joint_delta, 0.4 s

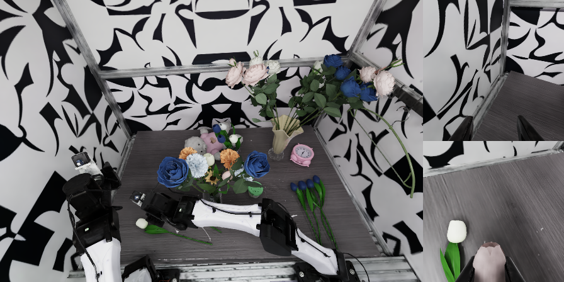R joints 75 140 125 -27 15 -3, 223 307 132, 45 60 -66, 88 -43 21, 23. L joints 27 43 45 -13 0 0, 279 436 325, 88 41 -23, 43 -91 0, 41. Camera -75 68 824, 67 0 -74, -4 -100 -3

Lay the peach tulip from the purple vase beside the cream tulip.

R476628563594382523498 L500500500500500500499
